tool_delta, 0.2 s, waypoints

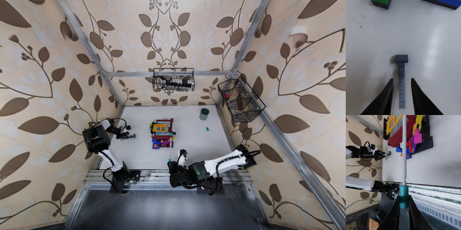R -33 709 180, -59 61 52, 71 71 -3, 16. L -435 844 462, 48 87 12, 25 0 -97, 34. Camera 896, -2 77 64, 100 2 0

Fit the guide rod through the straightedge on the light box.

R500500500500500500484 L502497514500500500501
